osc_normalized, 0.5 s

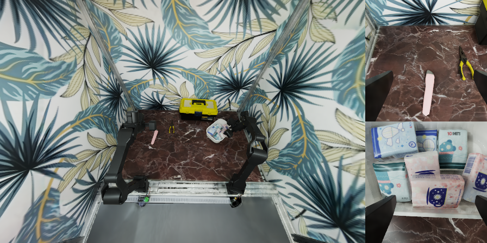R 420 -343 107, 29 35 -89, 69 -72 -6, 86. L 354 302 285, 76 -2 -64, -1 -100 2, 86. Camera -95 40 891, 61 0 -79, 2 -100 1

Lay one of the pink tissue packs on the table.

[0.026, 0.013, -0.156, 0.026, -0.003, 0.012, -1.00, 0.000, 0.000, 0.000, 0.000, 0.000, 0.000, -1.00]
